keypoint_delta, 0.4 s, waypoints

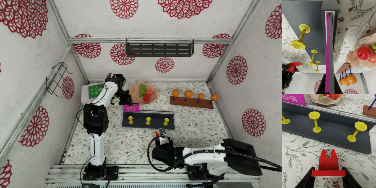R 127 817 300, -15 55 82, 97 -5 22, 45. L -68 744 512, 49 87 -3, 5 1 100, 6. Camera 894, 0 78 63, 100 0 0

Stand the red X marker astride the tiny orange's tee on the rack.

R600450558520516493502527476 L501498499500500495500500507
